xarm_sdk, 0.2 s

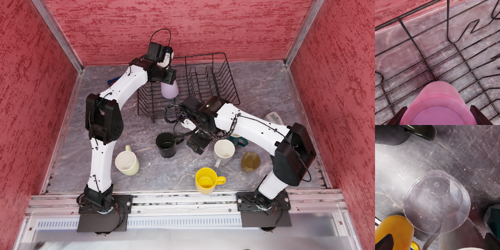R 201 -82 131, 6 5 -100, 76 -65 1, 94. L 537 64 141, 56 -25 -79, -40 -92 1, 65. Camera -159 -29 889, 50 1 -87, -2 -100 -2
right.set_servo_cartesian([201.1, -81.7, 130.6, 179.2, -4.7, 49.2])
right.set_gripper_position(847)
left.set_servo_cartesian([537.2, 64.5, 141.0, 179.5, -38.0, -23.5])
left.set_gripper_position(588)

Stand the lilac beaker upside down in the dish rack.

right.set_servo_cartesian([191.0, -87.9, 121.6, 180.1, -0.5, 49.7])
right.set_gripper_position(850)
left.set_servo_cartesian([537.7, 65.2, 135.4, 179.7, -37.7, -23.7])
left.set_gripper_position(226)
